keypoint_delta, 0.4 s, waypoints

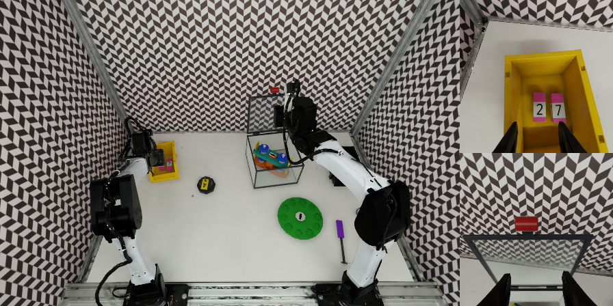R 185 548 665, -13 23 97, 99 -2 14, 50. L -324 777 617, -9 72 68, 99 0 13, 42. Camera 886, -1 77 63, 100 1 0

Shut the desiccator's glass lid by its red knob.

R488492514492471503500473505 L500500500496500502505500502
